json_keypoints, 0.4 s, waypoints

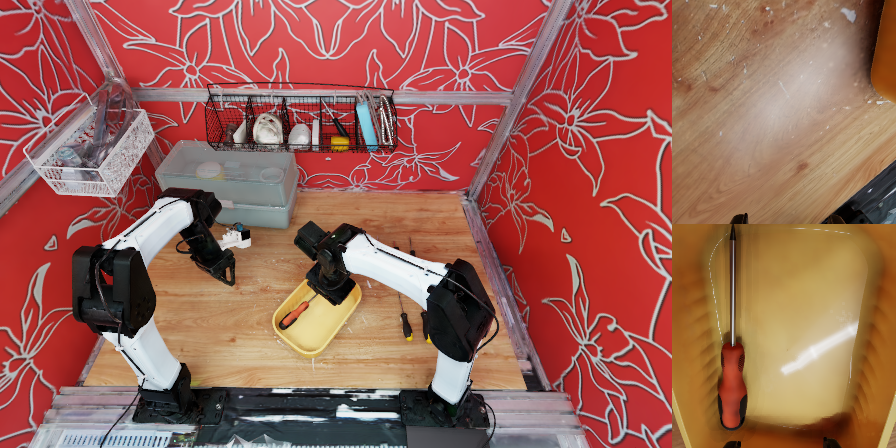R 234 -27 126, 9 14 -99, -58 -80 -16, 36. L 272 234 135, -21 -27 -94, -55 -76 34, 35. Camera -158 -47 850, 66 0 -75, 1 -100 1
{"right": {"points": [224.0, -43.8, 244.2, 250.5, -4.5, 130.5, 217.9, -49.1, 121.3]}, "left": {"points": [297.9, 266.2, 247.4, 257.2, 212.7, 144.3, 287.5, 254.7, 125.3]}}

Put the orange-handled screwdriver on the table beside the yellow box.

{"right": {"points": [228.7, -9.4, 236.8, 263.9, 30.6, 125.6, 227.2, -10.9, 113.5]}, "left": {"points": [297.8, 266.1, 247.3, 257.0, 212.8, 144.1, 287.2, 254.6, 125.2]}}
